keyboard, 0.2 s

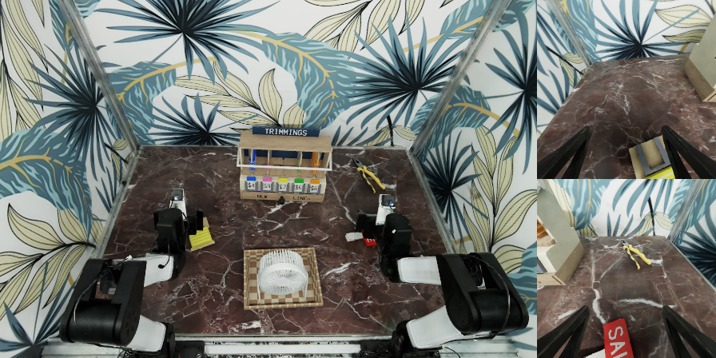R 359 801 499, 8 40 91, 100 -2 -7, 89. L -257 786 498, -14 40 91, 99 13 10, 89. Camera 879, 2 78 62, 100 -2 0

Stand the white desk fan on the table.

L> d19 r9 s16 k4 e7
